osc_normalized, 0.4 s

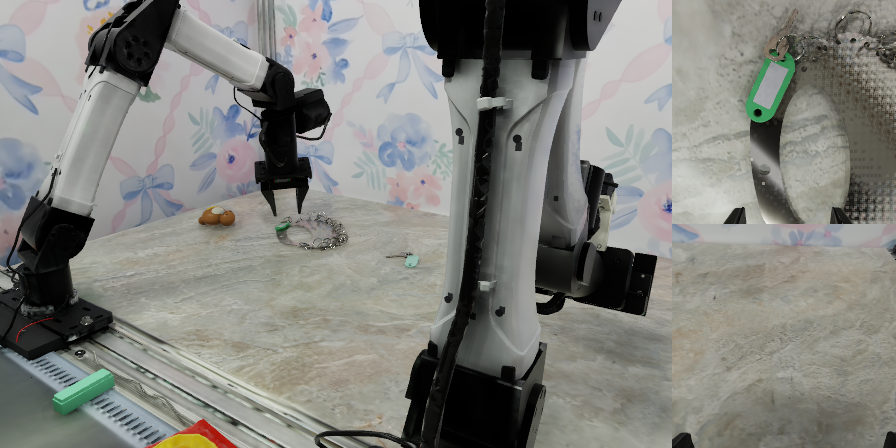R 385 -310 81, 90 -10 -41, -8 -99 7, 91. L 440 259 63, 23 14 -96, 70 -71 6, 40. Camera -304 -423 361, 76 57 -31, 60 -80 -1

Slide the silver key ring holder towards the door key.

[0.000, 0.000, 0.000, 0.000, 0.000, 0.000, -1.00, 0.013, -0.003, -0.004, -0.014, 0.017, 0.021, 0.12]
